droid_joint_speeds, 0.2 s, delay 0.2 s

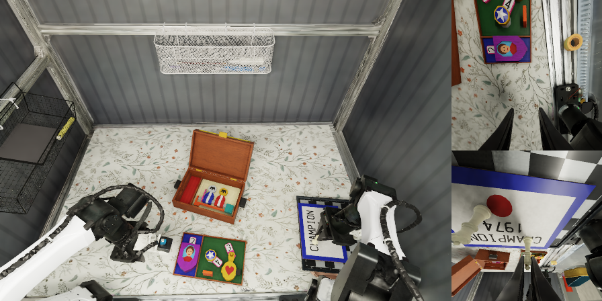R joints -28 75 54 -78 -17 62, 170 -334 115, 0 34 -94, -100 1 0, 13. L joints -34 63 53 -75 11 66, 127 181 133, -4 -20 -98, -99 17 1, 40. Camera -122 -49 882, 63 -1 -77, -2 -100 0

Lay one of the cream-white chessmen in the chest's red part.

[0.53, -0.10, 0.27, -0.08, 0.03, 0.30, 0.90, 0.00, 0.00, 0.00, 0.00, 0.00, 0.00, 0.60]
